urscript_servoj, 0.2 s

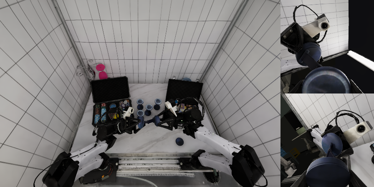R joints 30 65 34 53 -71 50, 151 -34 333, -21 97 10, 84 24 -50, 57. L joints -34 57 16 77 48 -112, 138 59 340, 4 -92 40, -12 39 91, 61. Camera -122 66 892, 64 -1 -77, -1 -100 0
servoj([0.5258, 1.1327, 0.5882, 0.9172, -1.2441, 0.8718]) # right
rq_move(97) # right
servoj([-0.5938, 0.9978, 0.2713, 1.3445, 0.8305, -1.9547]) # left
rq_move(87) # left

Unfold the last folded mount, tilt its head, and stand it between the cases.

servoj([0.5685, 1.2759, 0.6951, 1.4184, -1.3016, 1.3659]) # right
rq_move(210) # right
servoj([-0.7668, 0.9461, 0.2921, 1.4533, 0.6222, -2.0360]) # left
rq_move(201) # left
